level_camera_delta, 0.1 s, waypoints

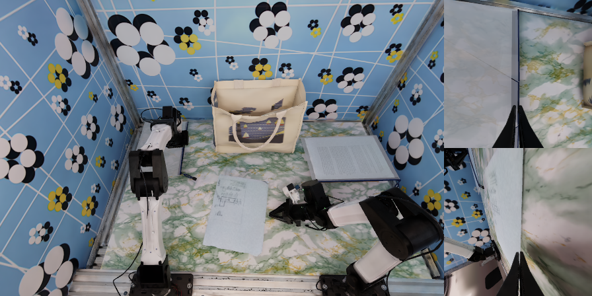R 160 871 356, -81 56 16, 55 83 -11, 0. L -215 852 695, 11 91 41, 99 -12 -1, 5. Camera 893, -3 79 61, 100 4 0

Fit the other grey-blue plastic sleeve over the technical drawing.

R500500500501500500500 L500473508508499499495
